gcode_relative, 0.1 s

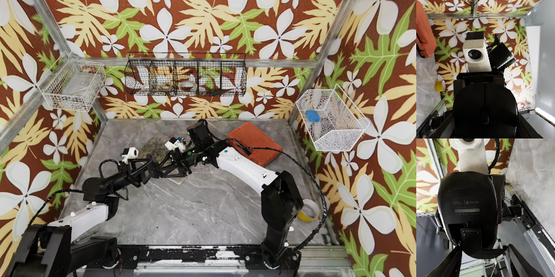R 228 97 269, -38 89 -25, 7 -24 -97, 52. L 251 139 276, 38 -89 23, -11 20 97, 57. Camera -118 -57 882, 63 -1 -78, 0 -100 1

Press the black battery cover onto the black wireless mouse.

T1 G91 G1 X0.3 Y0.0 Z-0.3 A0.0 B0.0 C0.0 S48.5
T2 G91 G1 X0.0 Y0.0 Z0.0 A0.0 B0.0 C0.0 S30.1
